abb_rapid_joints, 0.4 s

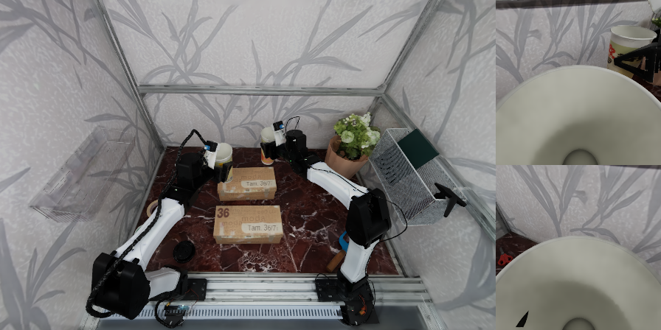R joints 26 107 89 -1 -2 0, 514 -44 275, 83 45 -33, 48 -88 0, 77. L joints -16 70 56 -2 13 3, 384 155 297, 84 -47 -28, -49 -87 1, 78. Camera -139 61 879, 65 -1 -76, 0 -100 1
T_ROB_R: MoveAbsJ [25.8,107.0,89.0,-1.1,-2.3,-0.5], vmax, fine, tool0;
T_ROB_R: g_MoveTo 77.3;
T_ROB_L: MoveAbsJ [-16.3,70.1,55.8,-2.2,12.7,3.2], vmax, fine, tool0;
T_ROB_L: g_MoveTo 77.6;

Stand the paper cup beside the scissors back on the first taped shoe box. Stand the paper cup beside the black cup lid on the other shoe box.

T_ROB_R: MoveAbsJ [30.3,104.3,85.7,-0.9,-1.5,-0.7], vmax, fine, tool0;
T_ROB_R: g_MoveTo 75.2;
T_ROB_L: MoveAbsJ [-23.1,62.8,49.2,-5.6,11.7,3.6], vmax, fine, tool0;
T_ROB_L: g_MoveTo 76.6;
